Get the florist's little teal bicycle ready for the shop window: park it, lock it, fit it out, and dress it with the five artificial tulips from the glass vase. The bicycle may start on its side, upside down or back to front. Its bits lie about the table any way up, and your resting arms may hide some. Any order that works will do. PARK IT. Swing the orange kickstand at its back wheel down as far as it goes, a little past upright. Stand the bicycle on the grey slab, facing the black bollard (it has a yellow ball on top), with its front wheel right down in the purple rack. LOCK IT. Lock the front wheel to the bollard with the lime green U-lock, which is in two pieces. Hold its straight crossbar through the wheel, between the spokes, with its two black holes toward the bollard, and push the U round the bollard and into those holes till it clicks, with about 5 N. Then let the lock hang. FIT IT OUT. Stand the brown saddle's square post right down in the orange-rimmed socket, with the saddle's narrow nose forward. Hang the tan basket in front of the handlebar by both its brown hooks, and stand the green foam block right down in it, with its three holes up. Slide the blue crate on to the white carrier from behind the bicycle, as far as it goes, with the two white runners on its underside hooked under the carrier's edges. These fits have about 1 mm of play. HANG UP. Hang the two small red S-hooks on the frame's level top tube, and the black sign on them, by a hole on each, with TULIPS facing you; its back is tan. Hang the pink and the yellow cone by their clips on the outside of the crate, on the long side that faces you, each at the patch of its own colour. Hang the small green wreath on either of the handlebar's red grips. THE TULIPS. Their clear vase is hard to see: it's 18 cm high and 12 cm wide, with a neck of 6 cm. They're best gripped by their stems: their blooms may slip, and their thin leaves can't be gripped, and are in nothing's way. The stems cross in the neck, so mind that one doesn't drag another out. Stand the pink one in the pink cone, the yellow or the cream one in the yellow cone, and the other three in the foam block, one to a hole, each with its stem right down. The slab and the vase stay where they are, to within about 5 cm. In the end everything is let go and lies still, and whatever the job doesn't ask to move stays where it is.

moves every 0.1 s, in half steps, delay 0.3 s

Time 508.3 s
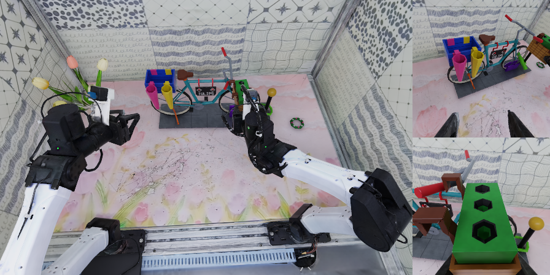C559 R533655375491524597599497510050 L448635350543537582590485460049

R562516495498524498490
R564516495498524498490
R564514495500526500490
R558510497500524500490
R540504500500520500490
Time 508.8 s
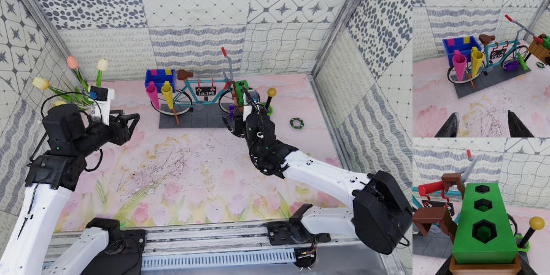C559 R533655375490524597599496511050 L448635350543537582590485460049

R526500501500514500490
R516500501500510500490
R508498500
hold
hold
